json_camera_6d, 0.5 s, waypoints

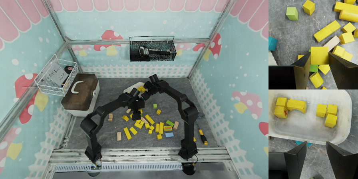R 114 34 985, -36 25 90, 71 -54 44, 35. L 44 169 870, 48 49 73, 5 81 -58, 25. Camera 887, 1 -62 -78
{"right": {"position": [0.114, 0.034, 0.985], "rotation": [-0.598, -0.801, -0.015, 0.715, -0.542, 0.442], "gripper": 0.035}, "left": {"position": [0.044, 0.169, 0.870], "rotation": [0.875, -0.317, -0.366, 0.052, 0.813, -0.580], "gripper": 0.025}}

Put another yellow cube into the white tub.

{"right": {"position": [0.208, 0.148, 0.915], "rotation": [-0.783, -0.621, 0.018, 0.534, -0.658, 0.531], "gripper": 0.042}, "left": {"position": [0.023, 0.009, 0.970], "rotation": [0.780, -0.596, -0.190, 0.484, 0.768, -0.419], "gripper": 0.014}}
